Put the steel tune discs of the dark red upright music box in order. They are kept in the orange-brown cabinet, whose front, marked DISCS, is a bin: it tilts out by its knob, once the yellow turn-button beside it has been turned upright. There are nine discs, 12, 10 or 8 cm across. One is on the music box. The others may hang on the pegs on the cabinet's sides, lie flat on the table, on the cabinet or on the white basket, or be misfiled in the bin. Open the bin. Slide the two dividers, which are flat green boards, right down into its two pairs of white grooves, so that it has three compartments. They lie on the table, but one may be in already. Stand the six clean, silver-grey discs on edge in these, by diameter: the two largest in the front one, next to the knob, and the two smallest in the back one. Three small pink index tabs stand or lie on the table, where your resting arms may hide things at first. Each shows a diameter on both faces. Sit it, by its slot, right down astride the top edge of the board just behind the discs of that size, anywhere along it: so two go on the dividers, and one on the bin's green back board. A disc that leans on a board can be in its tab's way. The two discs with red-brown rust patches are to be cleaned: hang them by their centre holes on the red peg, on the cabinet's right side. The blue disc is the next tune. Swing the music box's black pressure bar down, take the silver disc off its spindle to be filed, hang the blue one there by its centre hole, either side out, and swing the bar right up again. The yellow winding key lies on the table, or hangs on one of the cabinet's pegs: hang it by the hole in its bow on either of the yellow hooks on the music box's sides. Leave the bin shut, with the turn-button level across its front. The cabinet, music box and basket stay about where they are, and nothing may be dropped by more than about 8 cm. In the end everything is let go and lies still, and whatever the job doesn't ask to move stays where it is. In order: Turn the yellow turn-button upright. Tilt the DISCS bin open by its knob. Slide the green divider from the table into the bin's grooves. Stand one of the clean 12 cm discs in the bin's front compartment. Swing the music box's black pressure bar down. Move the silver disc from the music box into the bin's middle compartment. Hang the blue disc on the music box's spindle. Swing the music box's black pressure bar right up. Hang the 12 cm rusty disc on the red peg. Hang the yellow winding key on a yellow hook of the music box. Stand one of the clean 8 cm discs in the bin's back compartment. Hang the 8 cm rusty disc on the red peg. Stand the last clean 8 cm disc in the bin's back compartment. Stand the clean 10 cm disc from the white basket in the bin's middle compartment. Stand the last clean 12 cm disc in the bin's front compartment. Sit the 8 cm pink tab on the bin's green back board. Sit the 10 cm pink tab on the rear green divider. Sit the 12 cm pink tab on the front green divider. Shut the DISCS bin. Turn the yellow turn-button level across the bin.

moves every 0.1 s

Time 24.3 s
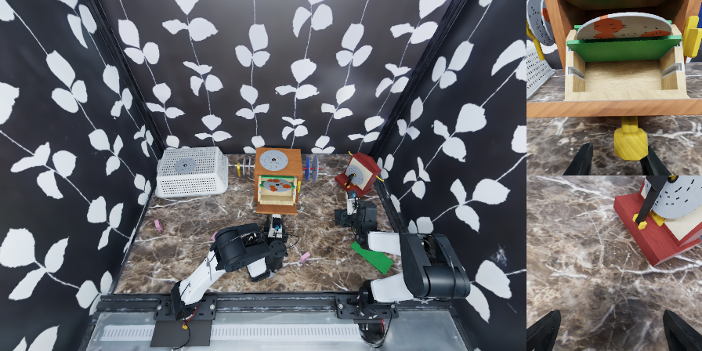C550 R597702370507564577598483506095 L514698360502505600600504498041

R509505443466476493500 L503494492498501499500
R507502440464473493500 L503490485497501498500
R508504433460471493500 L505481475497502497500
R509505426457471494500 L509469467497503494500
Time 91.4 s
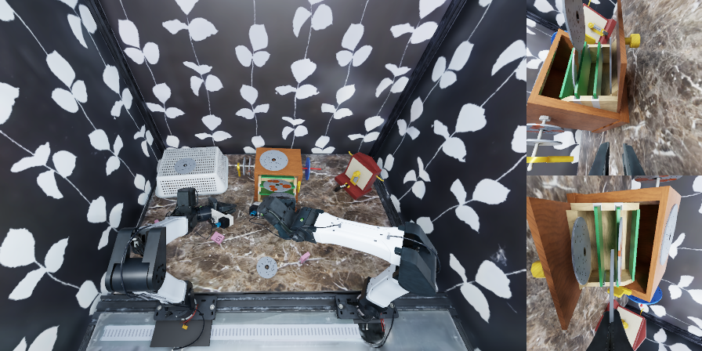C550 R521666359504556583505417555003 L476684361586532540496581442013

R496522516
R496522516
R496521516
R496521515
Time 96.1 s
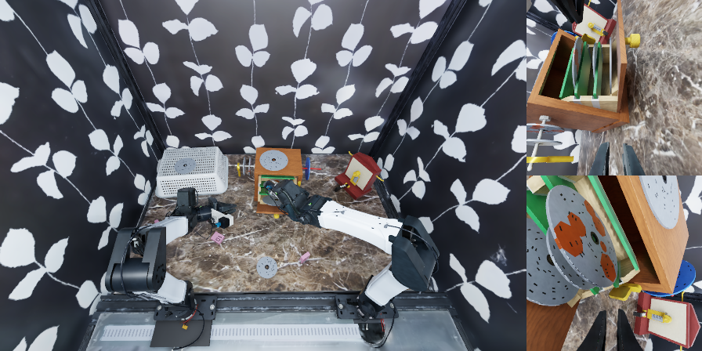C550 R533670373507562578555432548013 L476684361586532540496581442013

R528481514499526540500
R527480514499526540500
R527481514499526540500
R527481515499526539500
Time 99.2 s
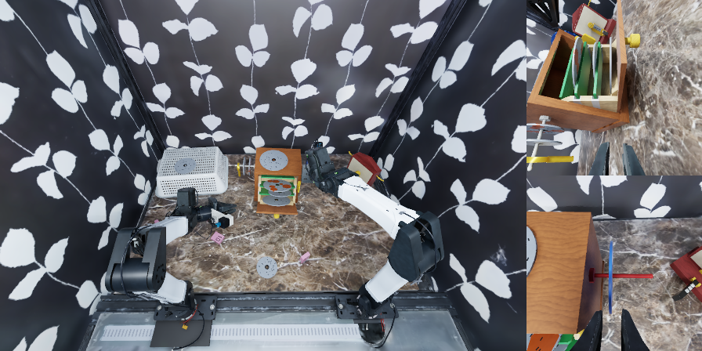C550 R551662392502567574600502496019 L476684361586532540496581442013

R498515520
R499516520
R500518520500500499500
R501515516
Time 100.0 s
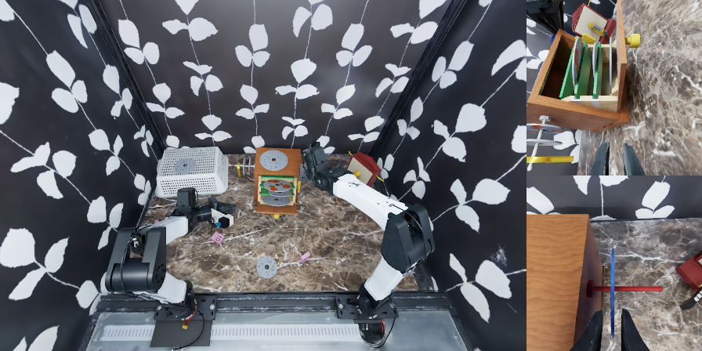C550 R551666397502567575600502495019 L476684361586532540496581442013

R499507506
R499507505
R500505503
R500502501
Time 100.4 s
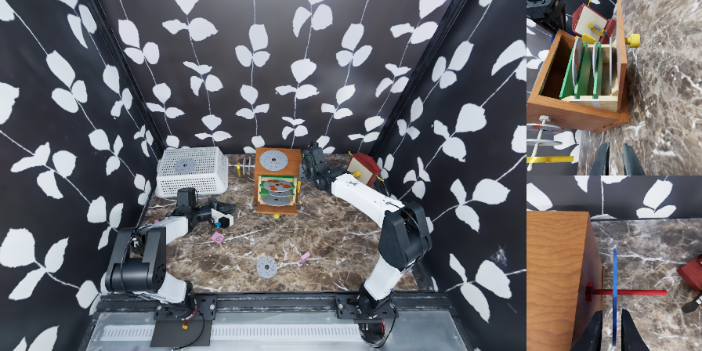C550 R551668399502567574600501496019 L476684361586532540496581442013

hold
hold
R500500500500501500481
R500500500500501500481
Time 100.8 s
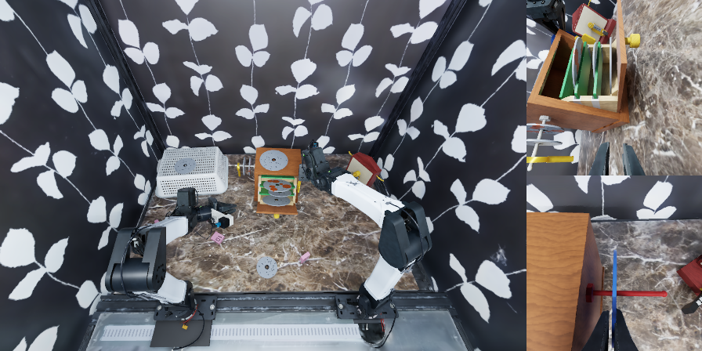C550 R551668399502567575600501496005 L476684361586532540496581442013

R500500500500501500493
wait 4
R500501499500500500498
R505499499
R509498500
R515498499
R522498499
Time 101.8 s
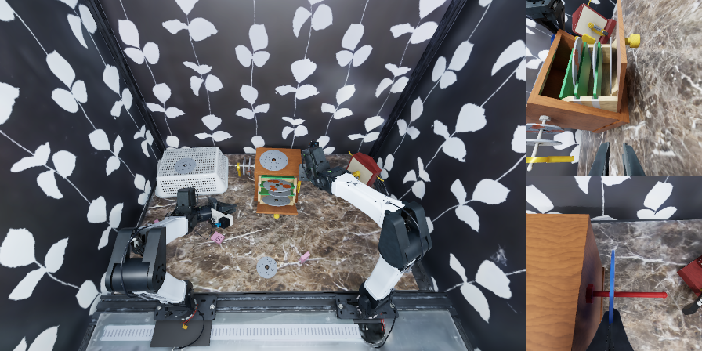C550 R551668399501567574600502497003 L476684361586532540496581442013

R528499498
R533499496
R534499496
R531500497
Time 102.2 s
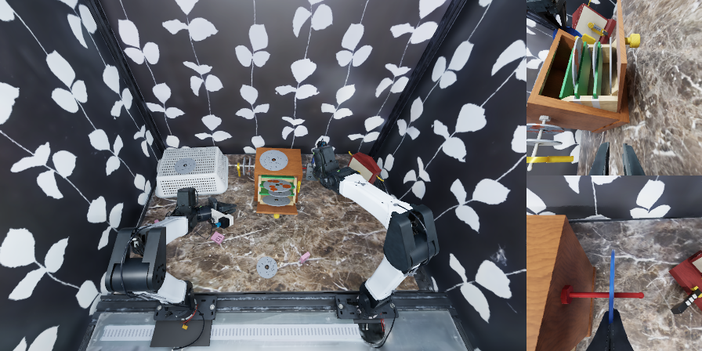C550 R558668399501567574600503496003 L476684361586532540496581442013

R525500497
R521499497
R521499497
R522499497
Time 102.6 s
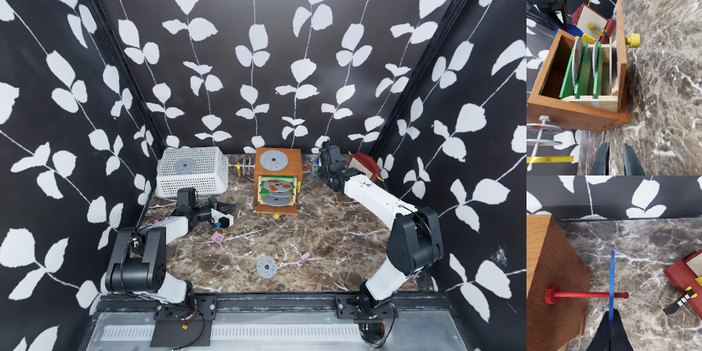C550 R562668399500568574600503497003 L476684361586532540496581442013

R527500496
R531500496
R526500496
R522500496501503497498
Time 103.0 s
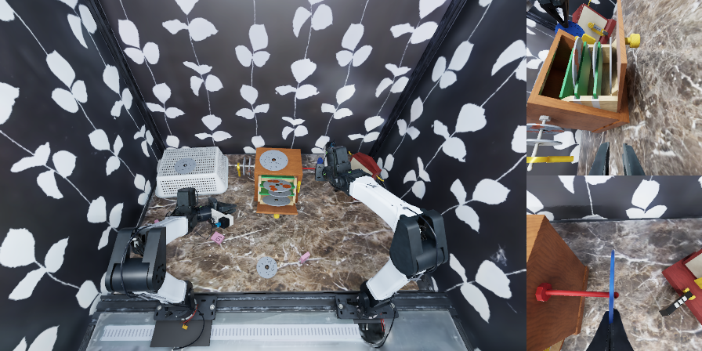C550 R565668399496567574600505500003 L476684361586532540496581442013

R522500496501504496498
R522500497501505495498
R522500497501505495498
R522499497501505495498
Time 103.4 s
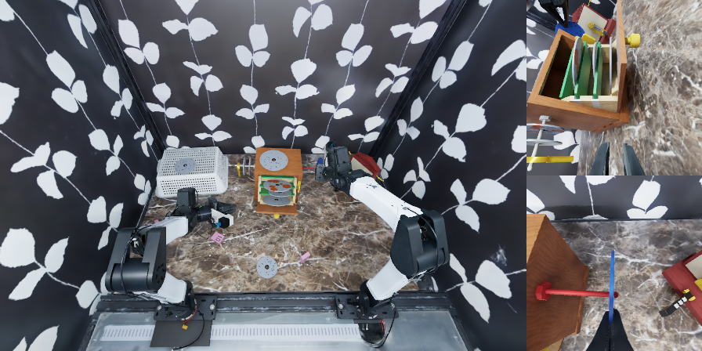C550 R566668398497567574600504500003 L476684361586532540496581442013

R521500497500505496498
R510499498500503498498
R490497497501497501498
R482496497501494502498
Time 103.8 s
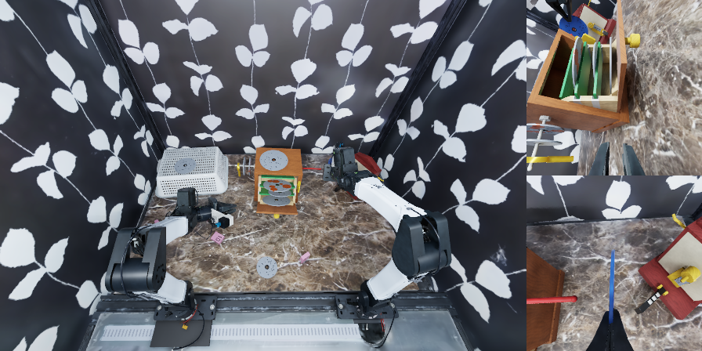C550 R575668398507567574600499491003 L476684361586532540496581442013

R484497497500495502498
R489498500500496502498
R493499500500498502498
R496499501
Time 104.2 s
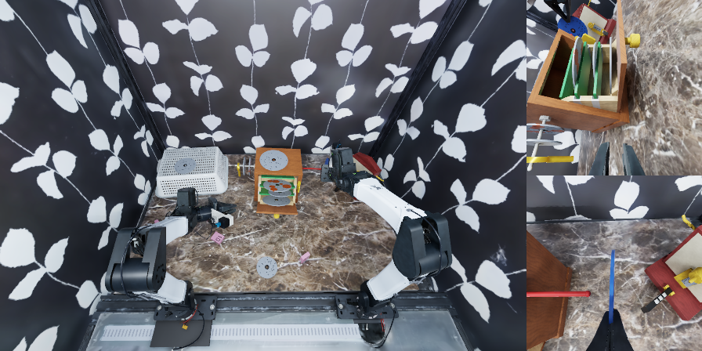C550 R572668398504567574600500494003 L476684361586532540496581442013

R498499501
R498499501
hold
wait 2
R506504496495489498498
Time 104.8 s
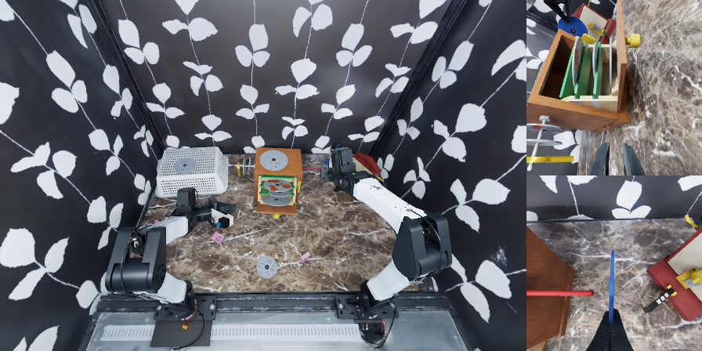C550 R571668398503567574600500496003 L476684361586532540496581442013

R513509491489477495498
R530512491487471493498
R547511494488471493498
R544514497491472495498
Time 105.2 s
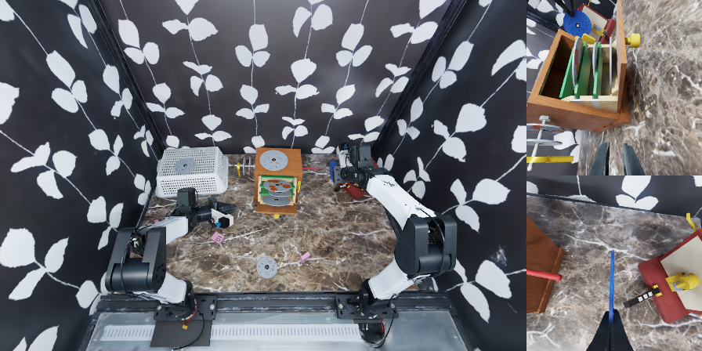C550 R584669397492574567599496515003 L476684361586532540496581442013

R535521499492472497498
R528532503493473499498
R527538504493474501498
R525536506495478502498
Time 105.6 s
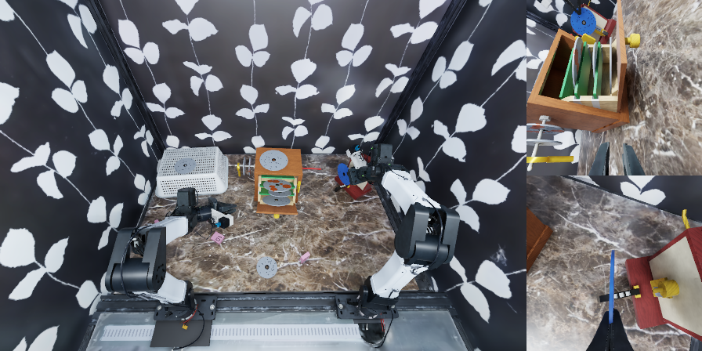C550 R596675399481578560594496535003 L476684361586532540496581442013

R526531507497481503498
R519526505498485503498
R514522504498487503498
R510517502498491503498
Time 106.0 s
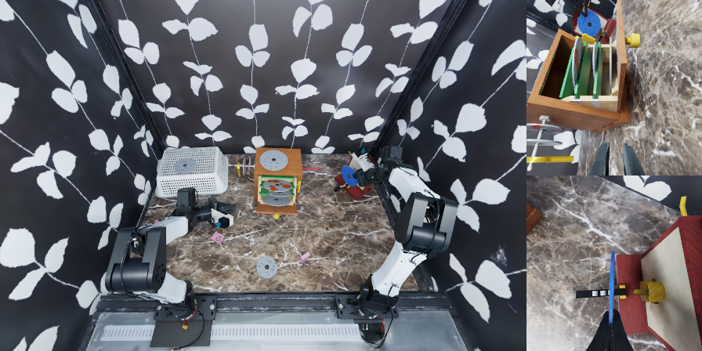C550 R604681401473578557589497546003 L476684361586532540496581442013

R510512503498494503498
R509510502498496503498
R509510502498498503498
R505512499497498503498
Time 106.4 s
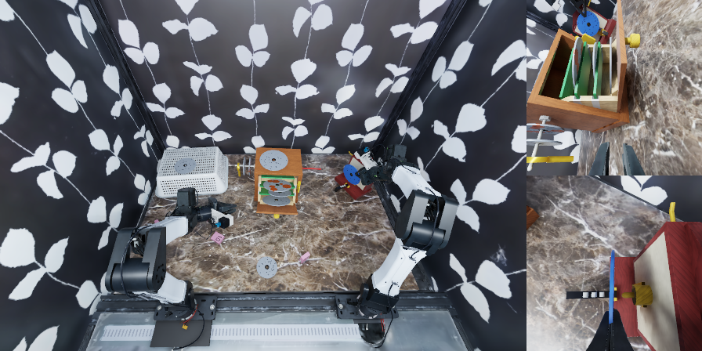C550 R607680403472577558588496548003 L476684361586532540496581442013

R503514498496498504498
R501514497496498504498
R501513497496499503498
R501513497496499503498
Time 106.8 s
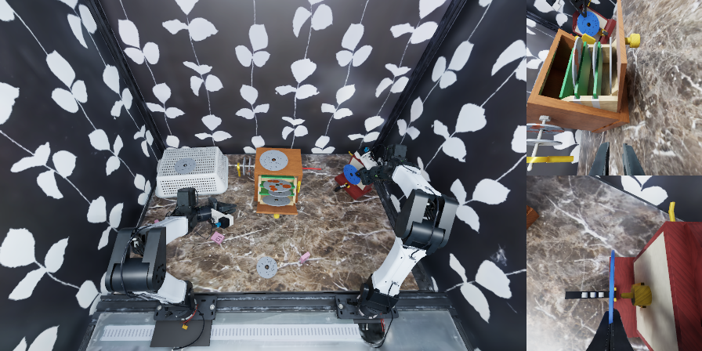C550 R607681404472577557587496548003 L476684361586532540496581442013

R501513497497499503498
R501512497497499503498
R501507497
R499504498
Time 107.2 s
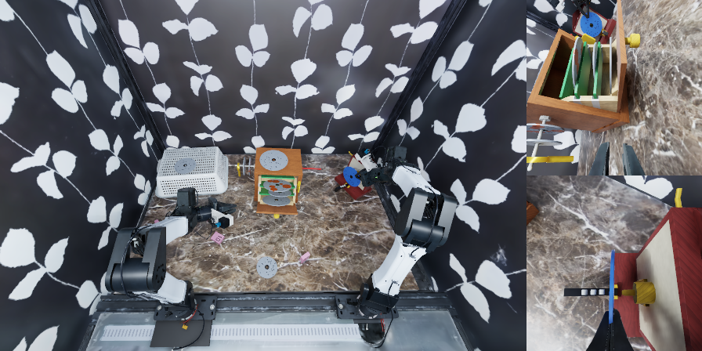C550 R608684403470578555587500549003 L476684361586532540496581442013

R499501499
hold
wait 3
R502500501500499501498
R504500502500498502498
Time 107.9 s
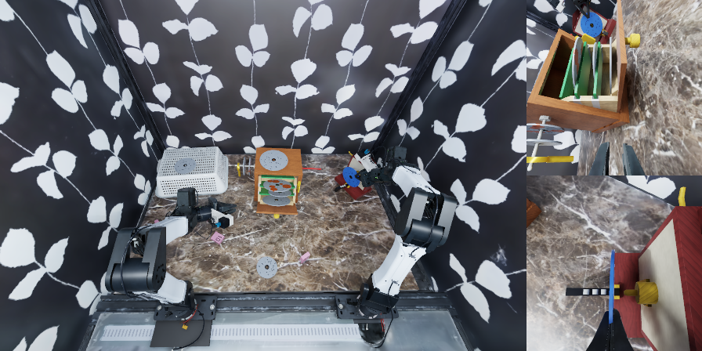C550 R607684403468578554587501550003 L476684361586532540496581442013

R506499503
R506498503
R505497502
R503496503
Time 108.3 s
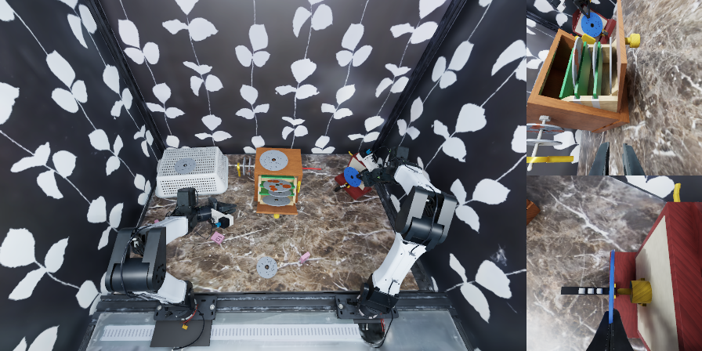C550 R609684403467577554586502550003 L476684361586532540496581442013

R504497503
R505497503
R505498503
R505497503
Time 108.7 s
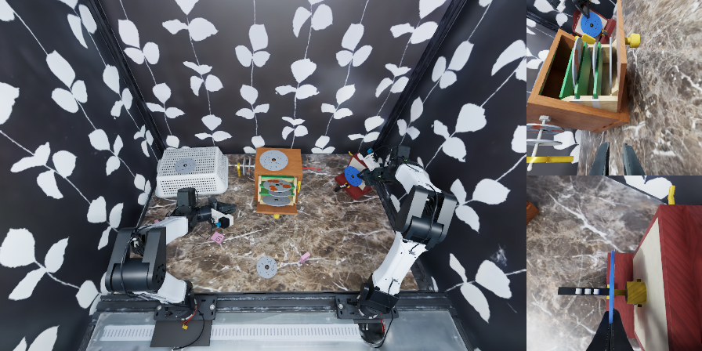C550 R610684404466577554586502551003 L476684361586532540496581442013

R504498502
R503498501
R502498501
R501498501
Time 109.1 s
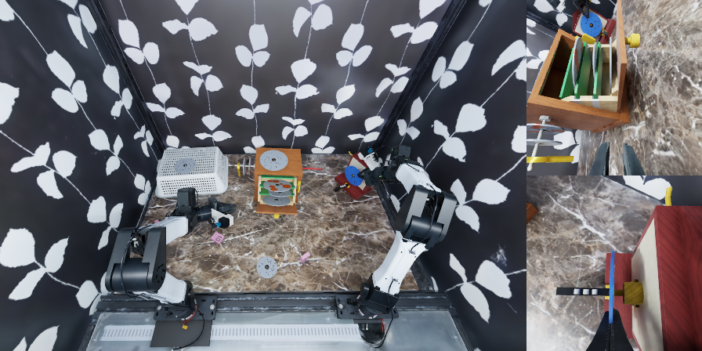C550 R611684405466577554586502551003 L476684361586532540496581442013

R501499501
R502499501
R501499501
R501499500
hold
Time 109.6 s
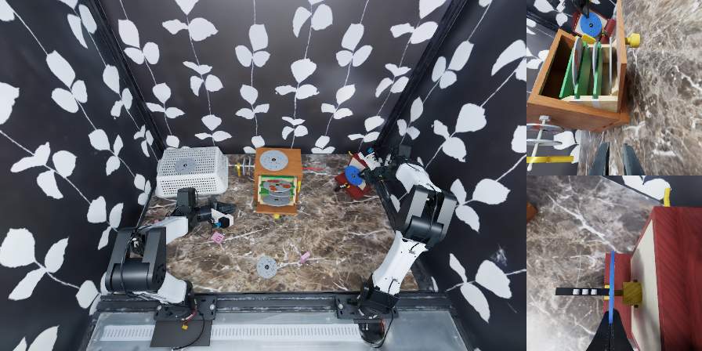C550 R611684405466577554586502551003 L476684361586532540496581442013

hold
R504499503
R507500505
R506500505
R503502502
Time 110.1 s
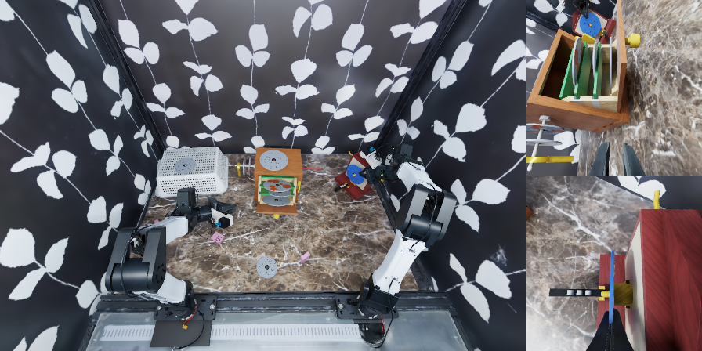C550 R613684406467577555586502550003 L476684361586532540496581442013

hold
hold
hold
R499501499499500500514
R499501498499500500510
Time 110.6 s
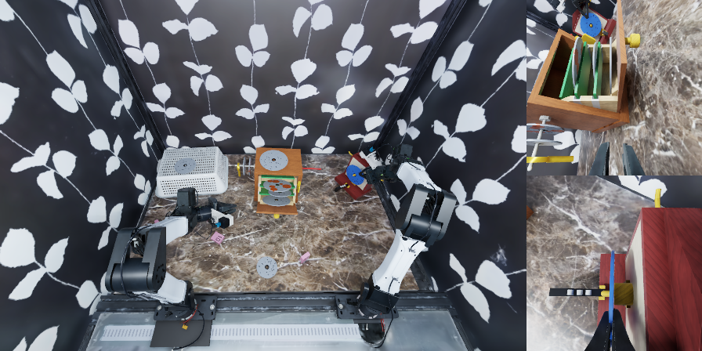C550 R613684406466577554586502551009 L476684361586532540496581442013

R499498495499499500507
R501495494
R504487489
R507480484
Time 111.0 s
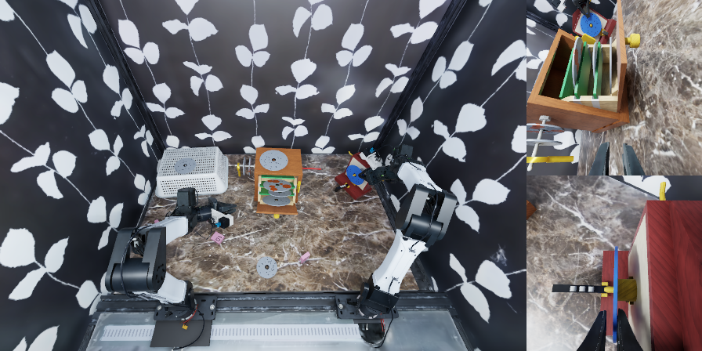C550 R613684404465578552586504551013 L476684361586532540496581442013

R514468488504504498500
R518455493509507497500
R506461492512511497500
R493474490513515498500
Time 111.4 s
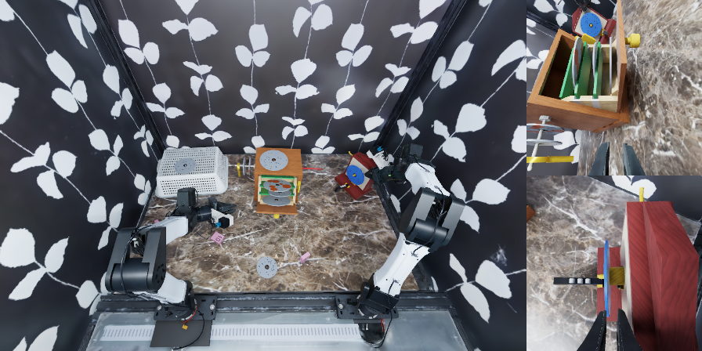C550 R617678401469576557589501546012 L476684361586532540496581442013

R487488491513519498500
R489496499513521498500
R488498506515524498500
R488498506517526498500
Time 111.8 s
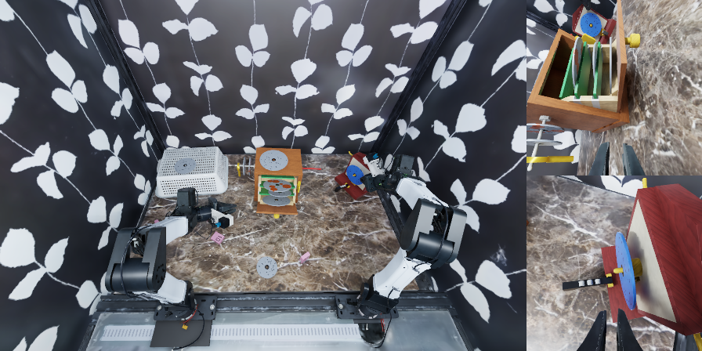C550 R611683396479572566595499531012 L476684361586532540496581442013

R488497503519530498500
R488493503522532498500
R487492503524534498500
R487492501525536499500
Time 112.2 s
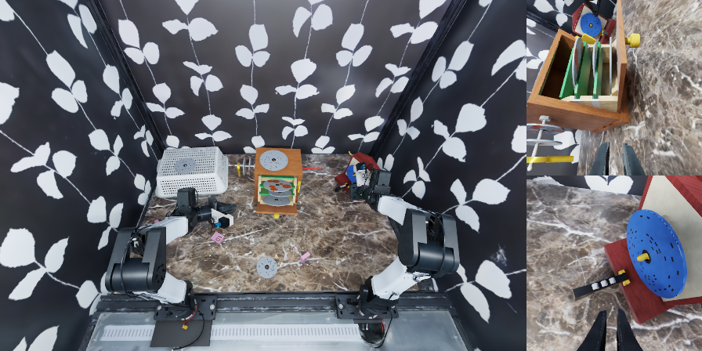C550 R601690393497566575600495508012 L476684361586532540496581442013

R488493499525537499500
R489492497526537500500
R490494496526538501500
R490501493524537502500
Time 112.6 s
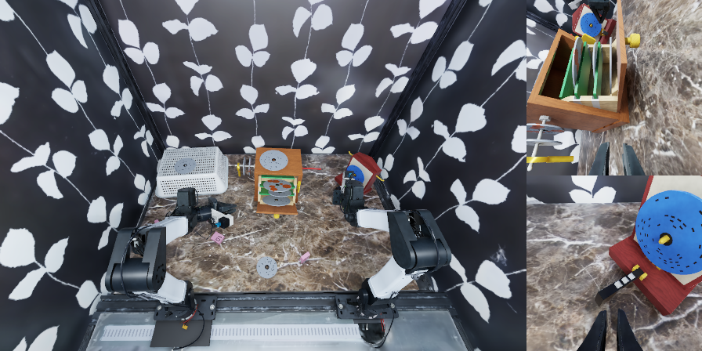C550 R591695392518554582598494482012 L476684361586532540496581442013

R488508490521535502500
R487509488520533502500
R489505490518527501500
R492502491516523501500
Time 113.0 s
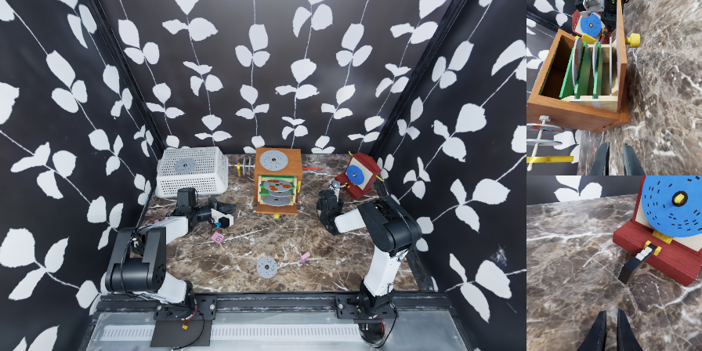C550 R582704389536546581593495462012 L476684361586532540496581442013

R501491496514518501500
R505485499513514502500
R508483498510510502500
R507487497508508501500
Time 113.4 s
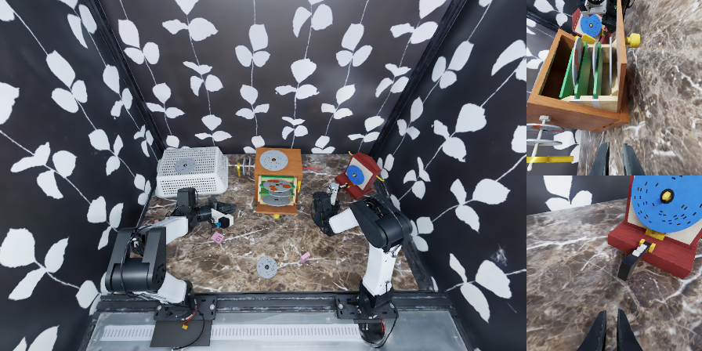C550 R582704389542542581589498455012 L476684361586532540496581442013

R505489497507506501500
R505489497506506500500
R504491497505505500500
R502494497503503500500
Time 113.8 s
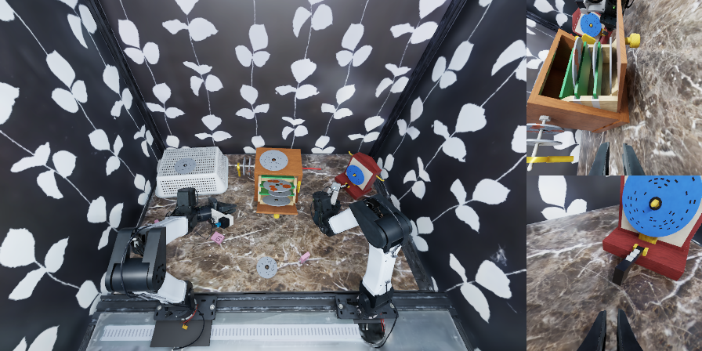C550 R583702389546538580587500450012 L476684361586532540496581442013

R501496498
R501498498
R500499498
hold
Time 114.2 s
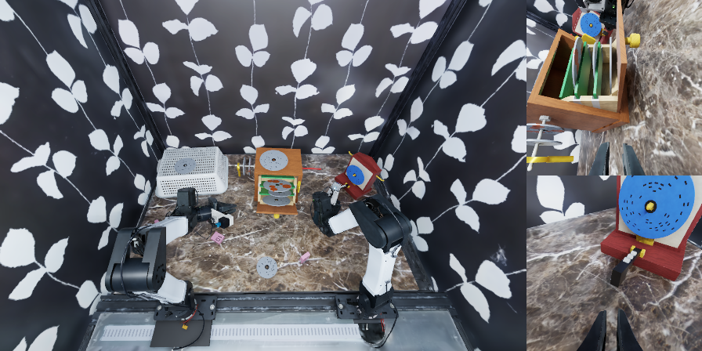C550 R583701389547537580586501449012 L476684361586532540496581442013

hold
hold
hold
hold
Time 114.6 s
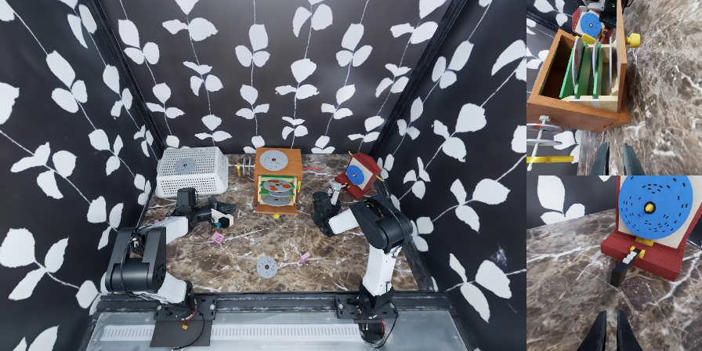C550 R583701388547537580586501449012 L476684361586532540496581442013

hold
hold
hold
R501504506501498500488
R502506512503497500488
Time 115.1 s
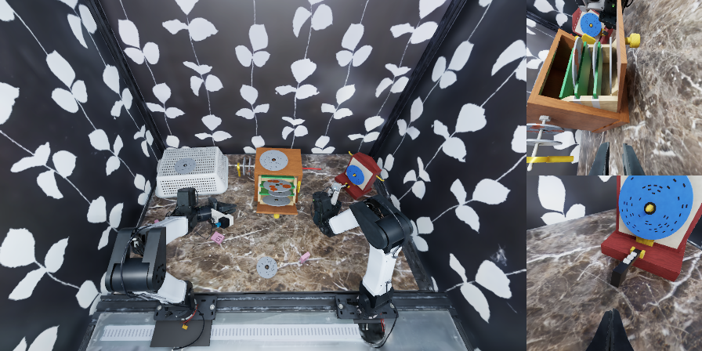C550 R583700389546536581587502450002 L476684361586532540496581442013

R508517518502498500500
R513531521500498498500
R517530524
R515519527
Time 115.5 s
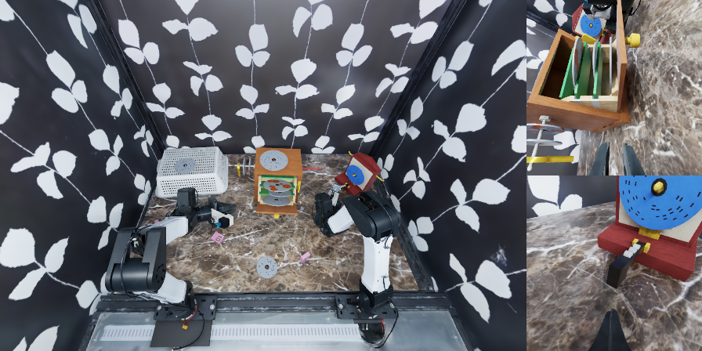C550 R587709393546537581587500450000 L476684361586532540496581442013

R510506526503499500500
R508501523503499500500
R505504515
R504507509
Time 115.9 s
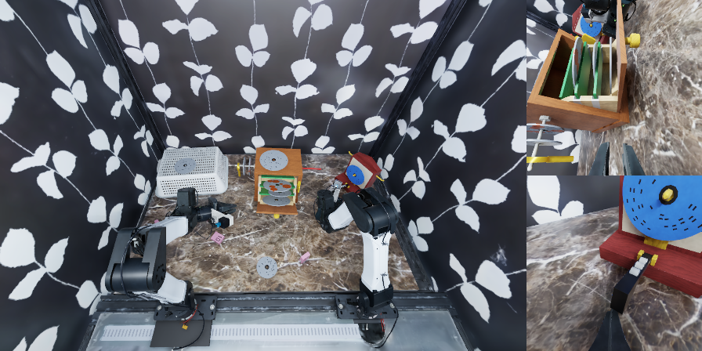C550 R588708398545535582587502451000 L476684361586532540496581442013

R504507506
R504506506
R504506506
R503505505
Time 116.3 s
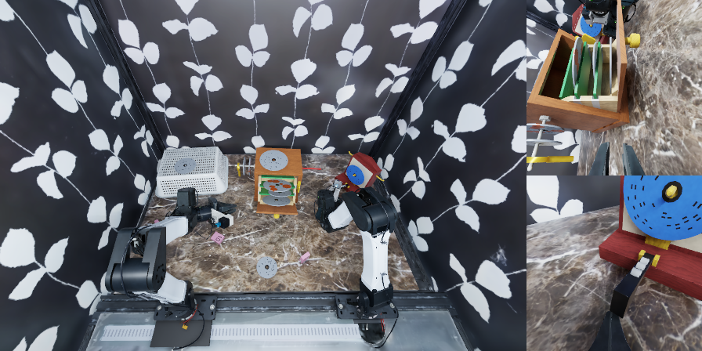C550 R589709399546535582587502451000 L476684361586532540496581442013

R502503503
hold
hold
hold
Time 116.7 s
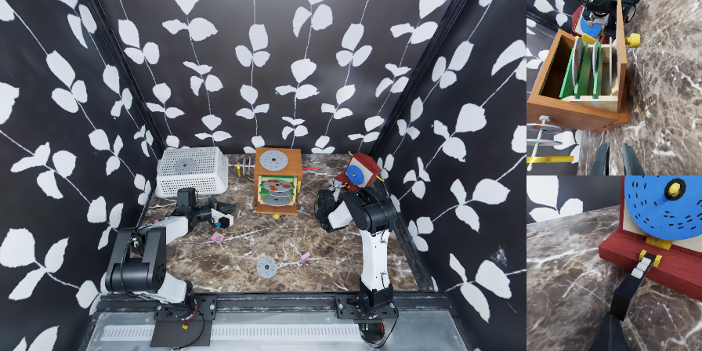C550 R589710399545535582587501451000 L476684361586532540496581442013

R501495500499500500500
R501491499
R502484499
R502476500
R503469502
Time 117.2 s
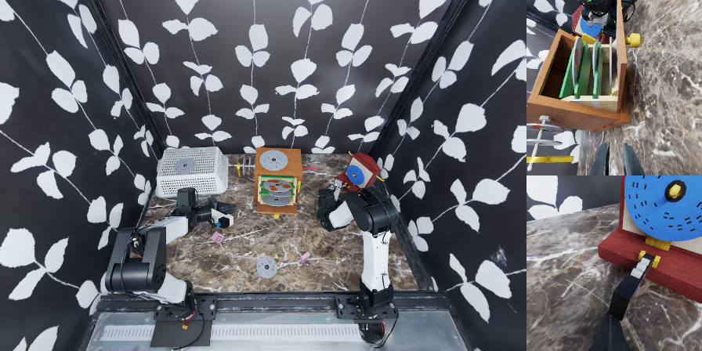C550 R589708399545537581587500452000 L476684361586532540496581442013

R506466503
R509465504
R510466505
R510469505
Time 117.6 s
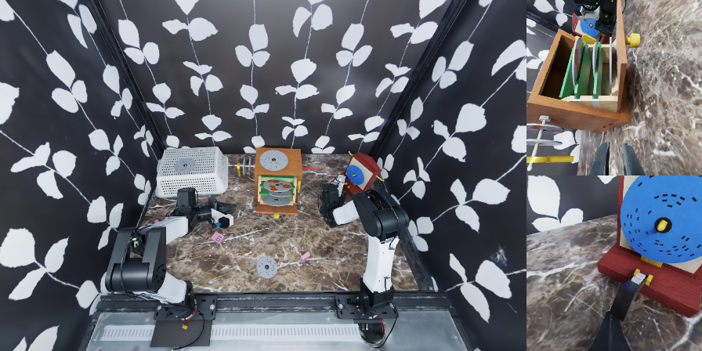C550 R591701400545537581588500452000 L476684361586532540496581442013

R510472505502501500500
R506479503
R504483501
R502485500
